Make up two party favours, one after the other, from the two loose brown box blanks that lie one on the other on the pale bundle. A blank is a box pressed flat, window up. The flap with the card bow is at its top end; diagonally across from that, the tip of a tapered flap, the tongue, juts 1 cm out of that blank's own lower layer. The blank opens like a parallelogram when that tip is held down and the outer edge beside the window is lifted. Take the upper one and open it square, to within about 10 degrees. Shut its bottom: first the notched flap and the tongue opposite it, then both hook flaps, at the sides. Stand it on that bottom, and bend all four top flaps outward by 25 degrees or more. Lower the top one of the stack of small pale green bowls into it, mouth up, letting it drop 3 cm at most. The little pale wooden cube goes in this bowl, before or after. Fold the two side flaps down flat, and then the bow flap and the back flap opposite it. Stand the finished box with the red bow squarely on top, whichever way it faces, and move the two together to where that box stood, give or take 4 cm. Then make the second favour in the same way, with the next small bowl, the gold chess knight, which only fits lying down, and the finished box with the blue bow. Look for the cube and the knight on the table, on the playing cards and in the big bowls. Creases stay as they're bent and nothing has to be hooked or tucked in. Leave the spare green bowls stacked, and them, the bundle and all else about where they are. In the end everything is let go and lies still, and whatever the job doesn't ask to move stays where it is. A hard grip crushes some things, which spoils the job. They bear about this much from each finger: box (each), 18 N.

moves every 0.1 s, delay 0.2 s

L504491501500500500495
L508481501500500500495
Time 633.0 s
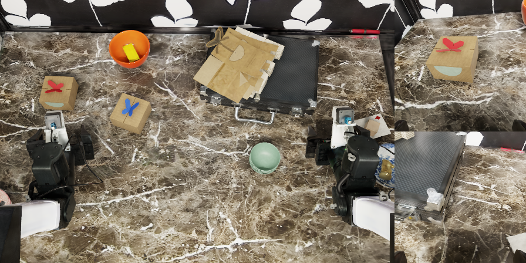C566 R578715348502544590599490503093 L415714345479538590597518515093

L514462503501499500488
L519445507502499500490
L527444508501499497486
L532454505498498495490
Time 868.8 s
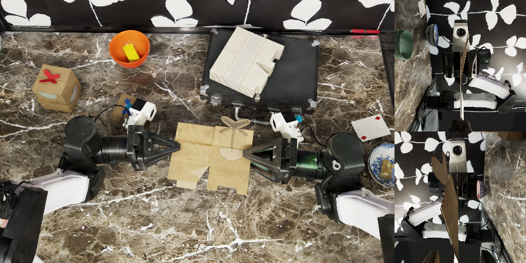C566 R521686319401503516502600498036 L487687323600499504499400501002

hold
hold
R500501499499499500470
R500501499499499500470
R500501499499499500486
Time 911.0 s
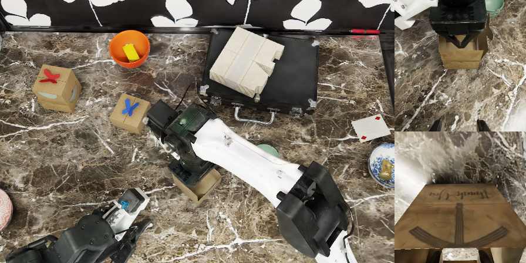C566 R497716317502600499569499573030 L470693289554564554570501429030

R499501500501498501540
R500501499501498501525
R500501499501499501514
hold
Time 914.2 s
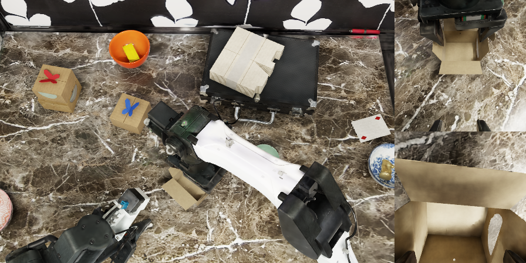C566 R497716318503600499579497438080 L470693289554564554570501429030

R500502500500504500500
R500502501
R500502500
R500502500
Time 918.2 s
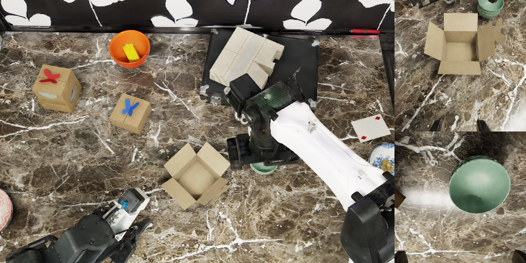C566 R533706320504600495599496515091 L470693289555564554570501429030

R506503508505487504500
R504501508505490504500
R504500507505492504500
R504499506505493504500
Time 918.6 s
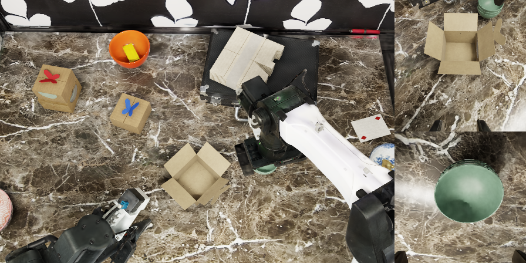C566 R537710320504600495596498529091 L470693289555564554570501429030

R503499506505493504500
R503499506505494503500
R502498506505495503500
R500496506505497503500
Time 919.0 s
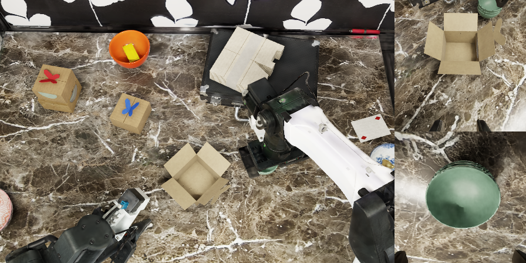C566 R539712321503600495594498535091 L470693289555564554570501429030

R499494505505498503500
R498493505504499503500
R498493504504499503500
R499493504504499503500
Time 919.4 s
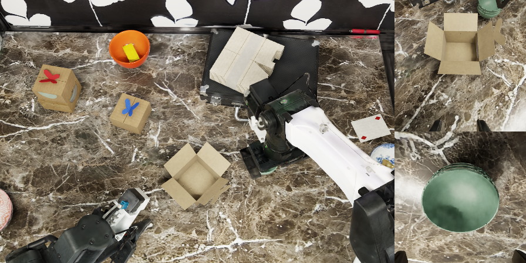C566 R540713321503600496593498538091 L470693289555564554570501429030

R499494503503500503500
R499496502
hold
R498502500
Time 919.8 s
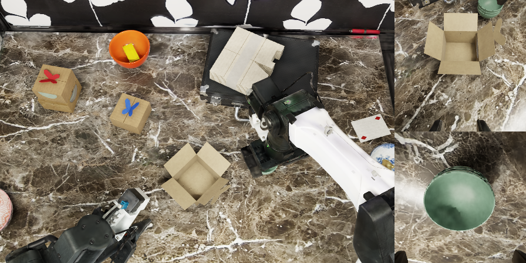C566 R540711322502600500592499538091 L470693289555564554570501429030

R498502499
R499502499
hold
hold
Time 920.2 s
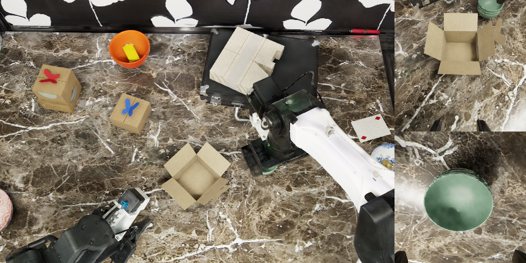C566 R540711323501600500592499538091 L470693289555564554570501429030

R497504504
R495507508
R492512515
R489513520
R488511521
R491507517
R494507511
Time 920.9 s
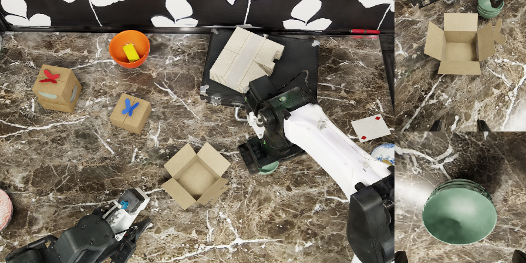C566 R539714325502600498592499538091 L470693289555564554570501429030

R496508508
R496510507
R497510505
R499512503500500500491
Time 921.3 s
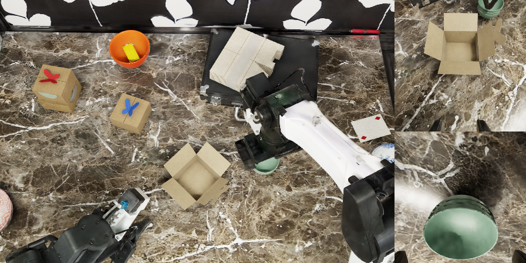C566 R537716328501600500592499538091 L470693289555564554570501429030

R500514501499500500491
R500515500499500499495
R499512501
R499509502
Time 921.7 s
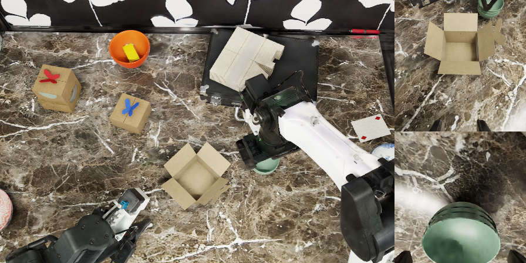C566 R537718328501600501592499538083 L470693289555564554570501429030

R499508501
R500507500
R500507500
R500507499
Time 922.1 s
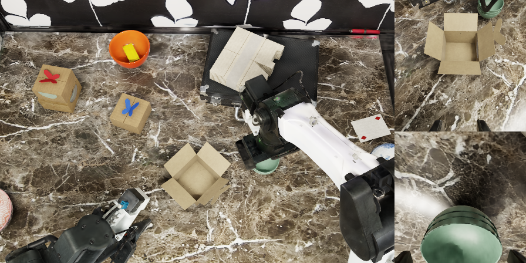C566 R537719329501600502592499538083 L470693289555564554570501429030

R500506499
R500503500
hold
hold
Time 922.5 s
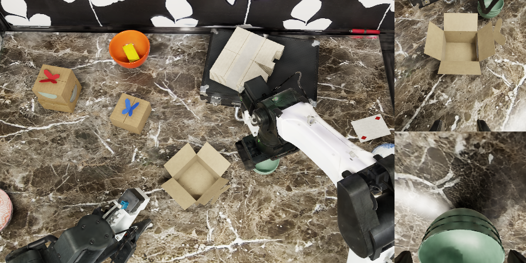C566 R537720329501600500592499538083 L470693289555564554570501429030

hold
hold
R500501500
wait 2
R500501500500500500495
R500501500500500500495
R500501499500500500492
R500501499500500500492
R500500499499500500492
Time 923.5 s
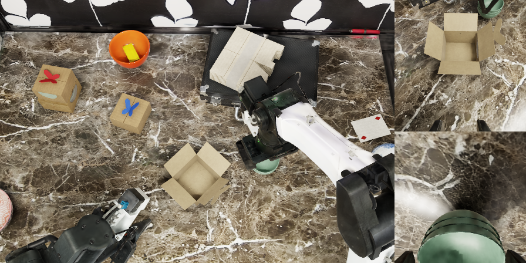C566 R537721329501600500592499538077 L470693289555564554570501429030

R500499500500500500492
R500499501500500500493
R500499500500500500494
R500499501500500500495
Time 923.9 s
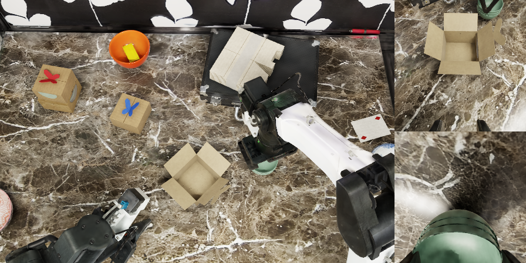C566 R537721329501600500592499538069 L470693289555564554570501429030

R500499500500500500495
R500499500500500500506
hold
R500496500
R500492500
R500486501
R499480501
R499482502
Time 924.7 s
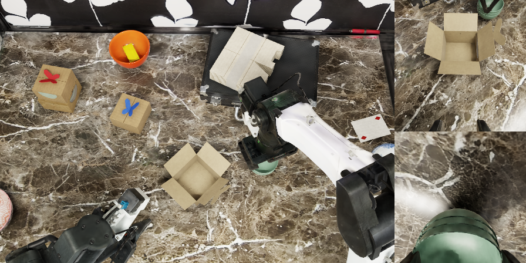C566 R537721328502600499592499538069 L470693289555564554570501429030

R500488500
R501492499
R500493500
R499493501
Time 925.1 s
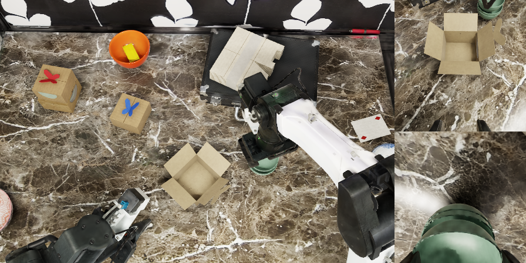C566 R537718329502600499592499538069 L470693289555564554570501429030

R499493501
R499493502
R499493502
R499494502
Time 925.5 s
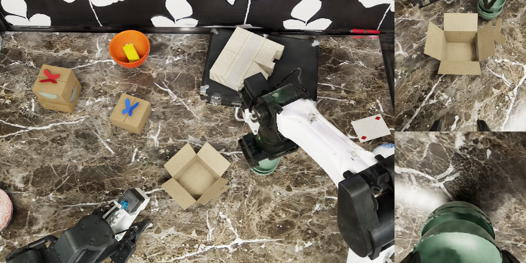C566 R537718328502600498592499538069 L470693289555564554570501429030

R500495501
R500496501
R500496500
R500498500
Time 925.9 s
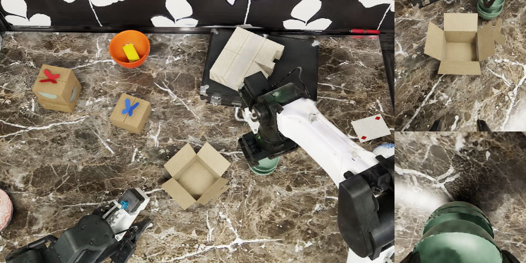C566 R537717329502600499592499538069 L470693289555564554570501429030

hold
hold
hold
hold
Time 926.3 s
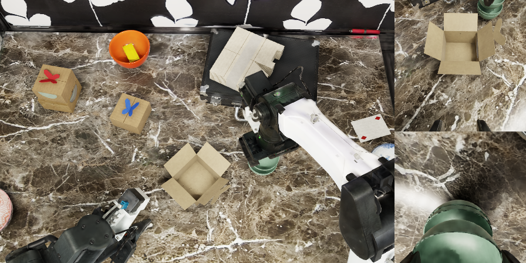C566 R537716329501600500592499538069 L470693289555564554570501429030

R500491500
R500480500
R497463499500499500500
R495452496
R486459486499494500500
R476472475498489499500
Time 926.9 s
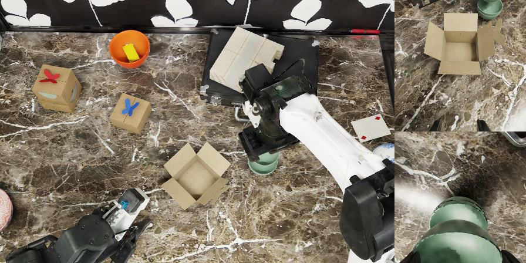C566 R536709331501600501592499538069 L470693289555564554570501429030

R476488472496488498500
R472497472497487498500
R471500476498487499500
R472501480499488499500
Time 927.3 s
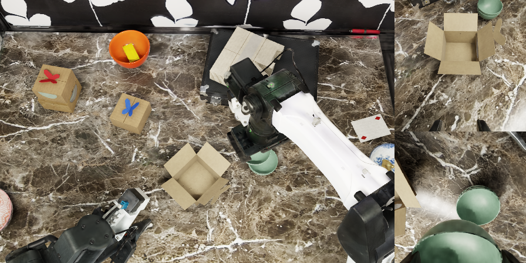C566 R528699326500600502588499547069 L470693289555564554570501429030

R468500480500487500500
R468502482500487500500
R470504483500488499500
R479507488499491499500
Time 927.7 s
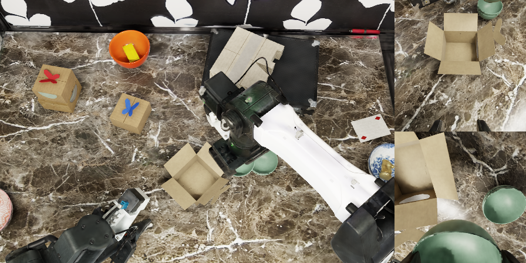C566 R518697319499600503581500558069 L470693289555564554570501429030

R483510491498493498500
R485512493498493497500
R484511492498493498500
R484511491498493498500
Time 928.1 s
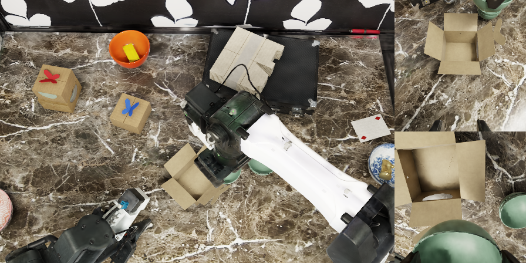C566 R512695315497600504576500565069 L470693289555564554570501429030

R487510493498494498500
R488510496499495498500
R489511496498495497500
R489511495498495497500
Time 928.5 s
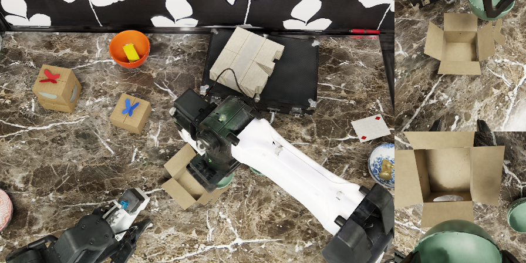C566 R508695313496600504572500569069 L470693289555564554570501429030

R488511495498495498500
R491511495498496498500
R494511497498497497500
R495511499499497497500
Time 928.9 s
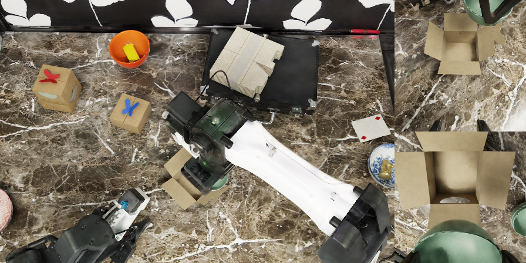C566 R505695311496600504570500571069 L470693289555564554570501429030

R496511500499498497500
R496511499498498498500
R497511500498498498500
R497510500499498498500
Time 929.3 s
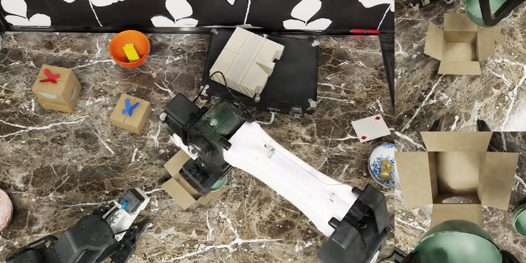C566 R504695311496600504569500572069 L470693289555564554570501429030

R498506500
R498502500
hold
hold
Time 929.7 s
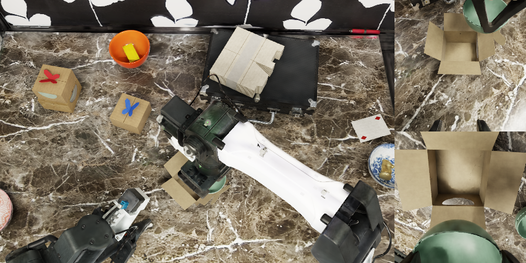C566 R504698311499600502568500573069 L470693289555564554570501429030

hold
R494502505500501499500
R488504510499501499500
R480511516498502498500
R477517518497503496500
R486527510497503496500
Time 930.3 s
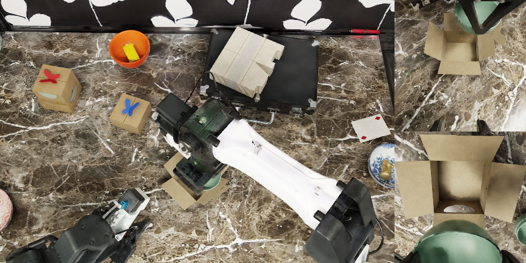C566 R500699313498600503568500573069 L470693289555564554570501429030

R496531503497502497500
R504527497498502497500
R501521499
R499517501
